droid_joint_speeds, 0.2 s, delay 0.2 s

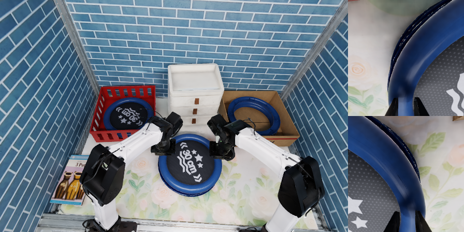R joints 32 104 83 -64 3 32, 306 -125 116, 8 1 -100, -2 -100 -1, 17. L joints -31 105 83 -63 -1 -33, 307 117 116, 9 -3 -100, 0 -100 3, 16. Camera -76 72 885, 62 1 -79, 5 -100 3

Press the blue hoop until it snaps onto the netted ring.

[-0.01, 0.02, 0.02, -0.02, 0.00, -0.01, 0.82, 0.00, -0.01, -0.03, 0.00, 0.01, 0.00, 0.82]
